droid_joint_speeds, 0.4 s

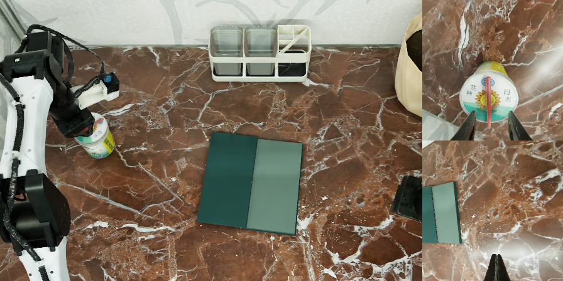R joints 2 79 61 -45 -12 19, 323 -257 155, 42 23 -88, -18 -93 -32, 0. L joints 10 139 137 -83 3 63, 479 368 115, 8 -7 -99, -80 -59 -2, 38. Camera 0 -3 1043, 43 10 -90, 6 -100 -8

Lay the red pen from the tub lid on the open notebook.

[-0.01, 0.01, 0.01, -0.01, -0.02, 0.00, 1.00, 0.00, 0.00, -0.01, 0.00, 0.00, 0.01, 0.59]
